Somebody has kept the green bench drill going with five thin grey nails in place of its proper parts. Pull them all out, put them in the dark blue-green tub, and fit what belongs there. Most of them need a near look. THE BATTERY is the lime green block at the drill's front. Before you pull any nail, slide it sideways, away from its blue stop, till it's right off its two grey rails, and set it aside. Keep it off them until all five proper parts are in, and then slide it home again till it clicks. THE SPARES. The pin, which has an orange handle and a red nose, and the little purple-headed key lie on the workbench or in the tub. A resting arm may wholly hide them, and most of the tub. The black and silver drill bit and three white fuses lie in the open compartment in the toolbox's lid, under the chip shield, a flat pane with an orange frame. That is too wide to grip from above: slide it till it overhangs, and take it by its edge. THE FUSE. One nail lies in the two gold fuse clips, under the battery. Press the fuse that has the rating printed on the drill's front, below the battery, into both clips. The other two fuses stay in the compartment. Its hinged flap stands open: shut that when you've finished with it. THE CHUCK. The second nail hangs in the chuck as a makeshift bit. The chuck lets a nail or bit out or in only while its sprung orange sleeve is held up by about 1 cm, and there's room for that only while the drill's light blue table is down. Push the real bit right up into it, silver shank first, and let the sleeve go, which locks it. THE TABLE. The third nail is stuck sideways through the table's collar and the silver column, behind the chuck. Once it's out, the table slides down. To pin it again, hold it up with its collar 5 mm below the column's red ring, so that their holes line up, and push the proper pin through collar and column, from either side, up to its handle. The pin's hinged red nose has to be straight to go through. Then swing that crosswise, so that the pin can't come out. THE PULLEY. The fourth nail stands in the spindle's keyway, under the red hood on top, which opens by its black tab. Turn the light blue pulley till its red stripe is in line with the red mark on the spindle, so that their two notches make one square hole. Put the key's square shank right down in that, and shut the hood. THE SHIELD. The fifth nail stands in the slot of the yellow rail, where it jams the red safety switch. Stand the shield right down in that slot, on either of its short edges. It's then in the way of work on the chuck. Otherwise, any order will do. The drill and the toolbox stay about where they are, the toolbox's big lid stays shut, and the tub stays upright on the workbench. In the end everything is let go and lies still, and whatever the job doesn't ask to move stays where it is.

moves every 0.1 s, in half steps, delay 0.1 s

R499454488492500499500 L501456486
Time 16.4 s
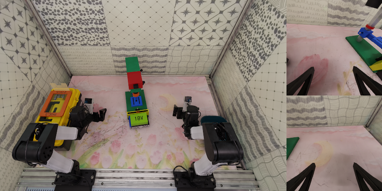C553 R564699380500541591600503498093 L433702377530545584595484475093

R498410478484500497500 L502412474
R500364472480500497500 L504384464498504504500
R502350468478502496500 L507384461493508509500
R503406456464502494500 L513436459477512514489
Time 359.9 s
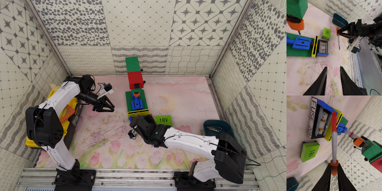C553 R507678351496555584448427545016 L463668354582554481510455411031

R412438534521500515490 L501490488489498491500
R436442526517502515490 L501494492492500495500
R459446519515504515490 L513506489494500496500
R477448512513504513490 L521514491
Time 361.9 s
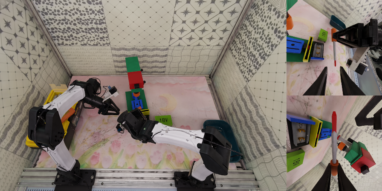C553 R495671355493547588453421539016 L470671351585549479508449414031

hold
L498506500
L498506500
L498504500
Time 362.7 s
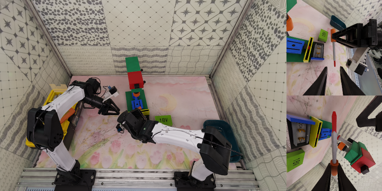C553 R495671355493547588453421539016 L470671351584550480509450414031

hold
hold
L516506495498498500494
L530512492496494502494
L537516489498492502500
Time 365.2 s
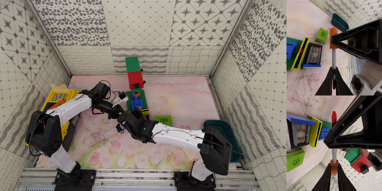C553 R495671355493547588453421538016 L481678348584551482513448415007

L502498502500500498494
L502498502500500498494
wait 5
R500500500500500500514
R500500500500500500505
R500502500500500500523
R500500500500500500515
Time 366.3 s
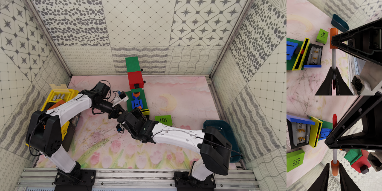C553 R495671355493547588453421538030 L482677349584551483513449415007

R500502500500500500510 L498500496
L498502496
L498502496
L498502496
L498502496
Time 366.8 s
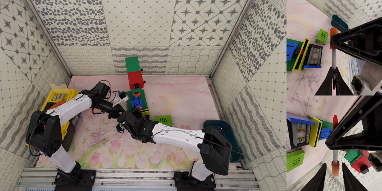C553 R495670355493547588453421538039 L482677348585550482513449415007

hold
hold
hold
R502502502492488505500
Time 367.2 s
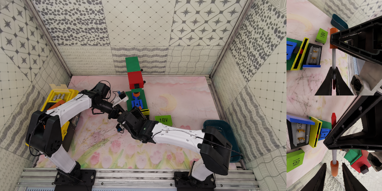C553 R495670355493547588453421538039 L481677348584551482513448416007

R504502506485476511500
R502504502479466515500
R502508502477460516500
R490516495475454516500
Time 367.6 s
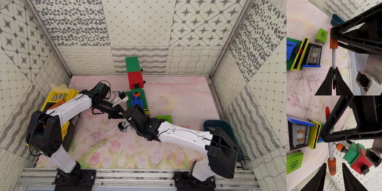C553 R497668357479551583456419539039 L481677348584551482513448416007

R483524489473448514500
R483524487473448516500
R481522483473446516500
R481518481473446518500
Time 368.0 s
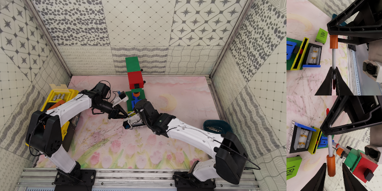C553 R497669359459557571456420540039 L481677348584551482513448416007

R481518479473444518500
R482518477471444518500
R482516473471444520500
R480514471471444520500
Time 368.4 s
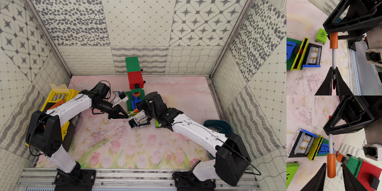C553 R498669359440559554456419539039 L481677348584551482513448415007

R478514473469444520500
R480516475469444518500
R484518473467444518500
R486518469467444520500
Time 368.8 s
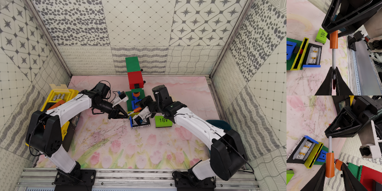C553 R496669360425557533455419538039 L481677348584551482513448415007

R490516467465444520500
R492516466471458514500
R494514466479470509500
R494514466482482505489
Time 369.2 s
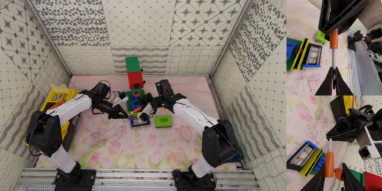C553 R495670360416553513454419537039 L481677348584551482513448415007

R496514474486488503489
R497514482486492503493
R497512484488492503500
R497512488490494501500
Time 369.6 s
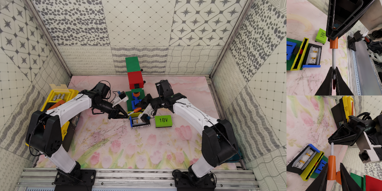C553 R495670357415552508454419537028 L481677348584550481512448415007

R500512494492496501500
R502508498
hold
hold
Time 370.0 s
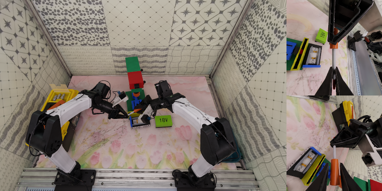C553 R495671356415552504454421539028 L481677348584550481512448415007

hold
hold
hold
R500500502502502498472
R500500502500502498472
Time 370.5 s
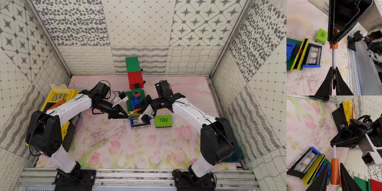C553 R495671356415552504454421539016 L481677348584550481512448415007

R500500502500502498485
R500500502500502498485
R500500502500502498485
hold
L500500500500500500520
L500500500500500500520
L500500500500500500515
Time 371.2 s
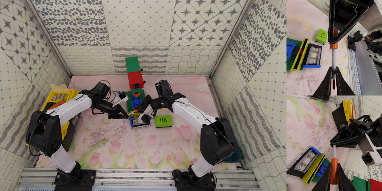C553 R495671357415552505453421539016 L482677348584550482512448415025

hold
L474488508
L449474516
L453476513
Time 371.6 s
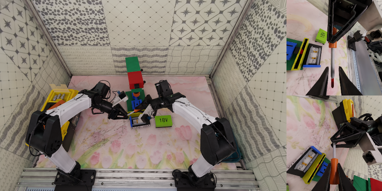C553 R495671357415553505453421540016 L479675350584551483513450414025

L458496527504500498505
L466520536506502494505
L476520534506502494500
R517500517500506502490 L481524549511500489508
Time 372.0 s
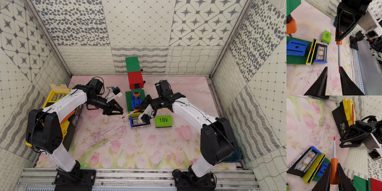C553 R495671357415553505453421540016 L472676356585551487515454413029

R536500534500512502490 L490524557517500487508
R551500549500518502490 L493530575523500484500
R539500537500514502490 L494524561517500487500
R537502536500512502490 L496522562521500487508
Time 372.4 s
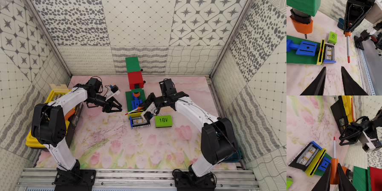C553 R502671363416553512457421544016 L471681365587549492514460409037

R541502539500512504490 L497522568523498484508
R550502551500516504490 L494528583527498482500
R541498541500512504490 L492524563519498485500
R539494541500512506490 L492524565521498485508
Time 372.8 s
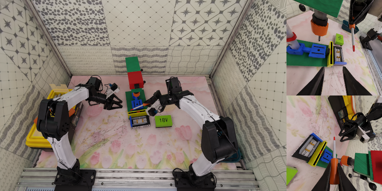C553 R510672369418553520461422549016 L470687376589546498514469406044

R543494543500512506490 L495520569523498484508
R554496552501514508490 L494528583527498482500
R543498541501510508490 L492524563519500487500
R539498539501510508490 L492524563521500487507
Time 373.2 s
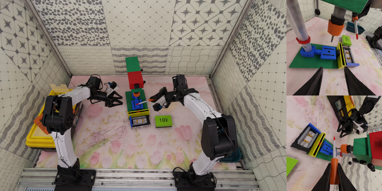C553 R518673377419553527466422552016 L469691386591541504514478403051

R541496541501510508490 L493522567523500484507
R552494553501514510490 L490528581527498482500
R543494541501512508490 L490526561519498485500
R539498545501510510490 L492526559517498487508
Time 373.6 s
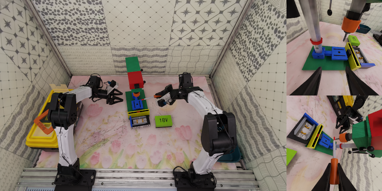C553 R526673383421551533472422556016 L468697396593536509514489402057

R538500552501508510490 L496524562519498485508
R542504561501510512490 L497526570521498485505
R545512569499510514490 L504534554515498487500
R539516571497506518490 L510534535507500489500
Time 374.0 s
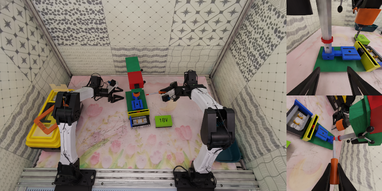C553 R533675392422550538479422559016 L468701406594531514515498401065

R529516572497504518490 L520526525505500492500
R523524571497500520490 L527526518503502492500
R519528569496498522490 L533530512502502494500
R512526563498498522490 L536532506
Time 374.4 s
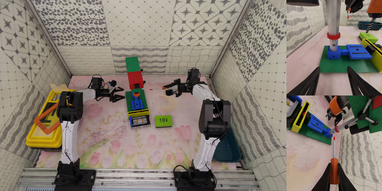C553 R538680404420545539487422561016 L470705409595528516516501401065

R506534560496496522490 L528524500
R500540558496494524490 L516516503
R495534550498492522490 L504510504
R483540541498488522490 L502512502
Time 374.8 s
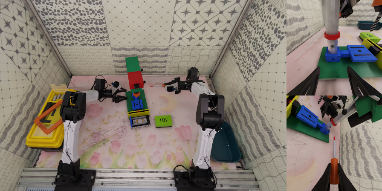C553 R539688415416539537493423564016 L473707409595527515515501401065

R470540532495486520490 L502514502
R456536525497484520490 L502514500
R447538514495482518490 L502512500
R454524501497484514490 L502508498
